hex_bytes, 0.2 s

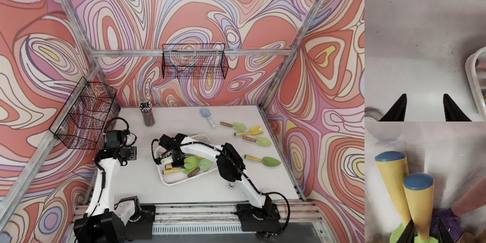R -45 850 366, -9 100 -2, -22 0 98, 30. L -281 729 376, -2 88 48, 100 0 5, 50. Camera 892, -1 78 63, 100 1 0

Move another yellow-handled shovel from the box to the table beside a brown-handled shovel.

7FC8007FC800800800AC0800800800800800800766
